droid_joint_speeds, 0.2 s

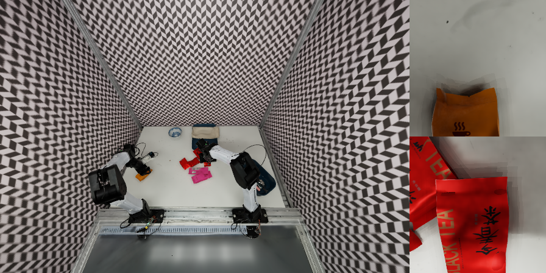R joints 37 113 81 -42 9 31, 352 -62 58, 30 4 -95, 10 -99 -1, 65. L joints 21 92 58 -49 11 63, 281 376 58, 14 -15 -98, -68 -73 1, 78. Camera -112 -53 899, 63 1 -78, 0 -100 -1

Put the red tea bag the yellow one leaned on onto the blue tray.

[0.00, 0.05, -0.05, 0.10, -0.01, -0.02, 0.27, 0.00, 0.00, 0.00, 0.00, 0.00, 0.00, 0.15]
